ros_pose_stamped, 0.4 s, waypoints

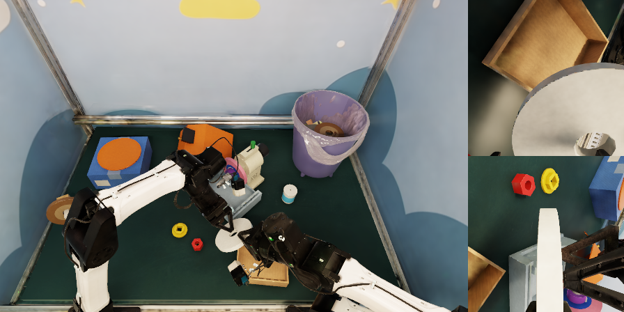R 174 -84 171, 49 62 -61, 38 48 79, 12. L 227 -31 149, -32 -50 -81, -71 -44 55, 61. Camera -133 -43 882, 64 -2 -76, 0 -100 2
right_pose: {position: {x: 0.1743, y: -0.0836, z: 0.1709}, orientation: {x: 0.296, y: 0.848, z: 0.415, w: 0.145}}
right_gripper: {position: 0.0118}
left_pose: {position: {x: 0.2271, y: -0.0315, z: 0.1492}, orientation: {x: 0.848, y: -0.428, z: -0.030, w: 0.311}}
left_gripper: {position: 0.0610}

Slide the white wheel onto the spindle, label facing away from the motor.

right_pose: {position: {x: 0.1780, y: -0.0795, z: 0.1807}, orientation: {x: 0.293, y: 0.838, z: 0.434, w: 0.152}}
right_gripper: {position: 0.0000}
left_pose: {position: {x: 0.2302, y: -0.0243, z: 0.1580}, orientation: {x: 0.850, y: -0.425, z: -0.027, w: 0.311}}
left_gripper: {position: 0.0623}
